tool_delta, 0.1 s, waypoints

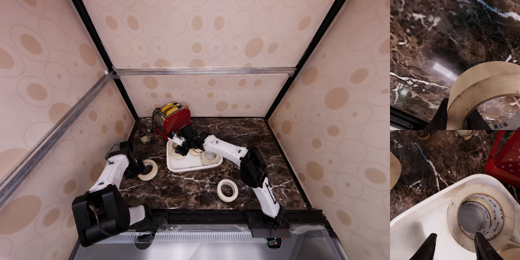R -101 673 413, -58 78 24, 38 0 92, 44. L -321 717 271, -5 100 7, 83 0 56, 23. Camera 797, 0 77 64, 100 0 0

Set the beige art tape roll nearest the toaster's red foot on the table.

R497501506503500497501 L501500500500500499486
